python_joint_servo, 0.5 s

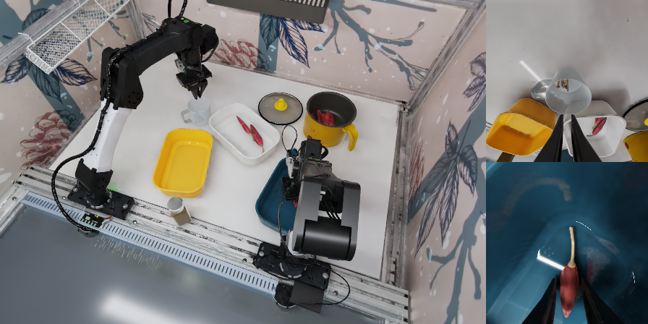R joints 9 74 29 -30 -5 -18, 221 -253 17, 25 13 -96, 47 -88 0, 36. L joints -20 134 132 -88 1 -72, 423 156 123, -2 0 -100, 80 -60 -2, 12. Camera -252 -246 842, 53 18 -83, 33 -94 0
right.servo_j([0.153, 1.292, 0.508, -0.515, -0.086, -0.322])
right.gripper.move(0.036)
left.servo_j([-0.344, 2.342, 2.296, -1.543, 0.010, -1.254])
left.gripper.move(0.012)

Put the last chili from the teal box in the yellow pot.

right.servo_j([0.155, 1.293, 0.507, -0.505, -0.086, -0.322])
right.gripper.move(0.016)
left.gripper.move(0.011)
